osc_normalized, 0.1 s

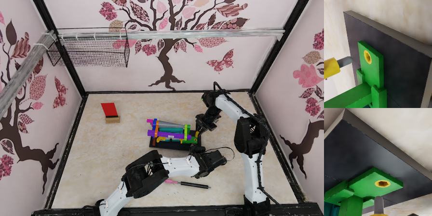R 376 -138 76, -26 40 -88, -81 -59 -3, 14. L 300 -103 53, 83 3 -56, -56 12 -82, 25. Camera -126 64 894, 64 -1 -77, -3 -100 0

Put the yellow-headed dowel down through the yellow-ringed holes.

[-0.002, 0.000, -0.001, 0.000, 0.000, 0.000, 1.00, -0.001, -0.002, 0.002, 0.003, -0.007, 0.003, 0.42]
